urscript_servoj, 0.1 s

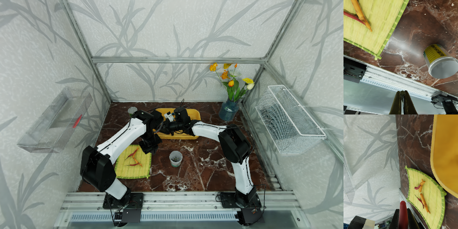R joints 40 122 86 5 -43 68, 353 140 155, 3 93 -37, -4 -37 -93, 8. L joints -30 89 81 -86 10 -62, 194 150 177, -18 -11 -98, 53 -85 0, 3. Camera -128 59 868, 64 -1 -76, 0 -100 0
servoj([0.6983, 2.1358, 1.4968, 0.0874, -0.7589, 1.1929]) # right
rq_move(232) # right
servoj([-0.5242, 1.5614, 1.4077, -1.4957, 0.1698, -1.0884]) # left
rq_move(246) # left

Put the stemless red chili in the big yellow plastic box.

servoj([0.6248, 2.1542, 1.5942, -0.1602, -0.7646, 1.0245]) # right
rq_move(238) # right
servoj([-0.6036, 1.6206, 1.4360, -1.4273, 0.1416, -1.1237]) # left
rq_move(255) # left
